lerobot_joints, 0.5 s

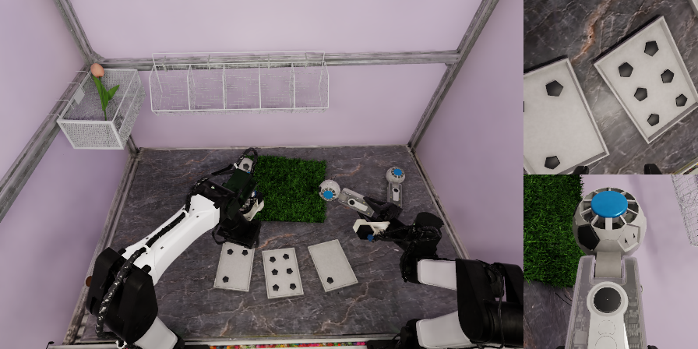R joints -7 83 19 55 -42 -76, 361 -244 143, 82 55 -13, 30 -22 93, 47. L joints -33 91 77 -64 14 -8, 255 95 143, 3 -31 -95, -44 -86 26, 32. Camera -120 67 878, 64 -1 -77, -2 -100 -1
{"right_j1.pos": -7.5, "right_j2.pos": 83.2, "right_j3.pos": 18.9, "right_j4.pos": 55.0, "right_j5.pos": -41.7, "right_j6.pos": -75.6, "right_grip.pos": 50, "left_j1.pos": -32.9, "left_j2.pos": 91.0, "left_j3.pos": 76.9, "left_j4.pos": -64.1, "left_j5.pos": 13.6, "left_j6.pos": -8.4, "left_grip.pos": 35}

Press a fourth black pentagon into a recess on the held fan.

{"right_j1.pos": -2.4, "right_j2.pos": 78.0, "right_j3.pos": 15.4, "right_j4.pos": 54.8, "right_j5.pos": -27.6, "right_j6.pos": -89.8, "right_grip.pos": 1, "left_j1.pos": -31.8, "left_j2.pos": 83.6, "left_j3.pos": 62.3, "left_j4.pos": -58.0, "left_j5.pos": 6.1, "left_j6.pos": -15.8, "left_grip.pos": 34}
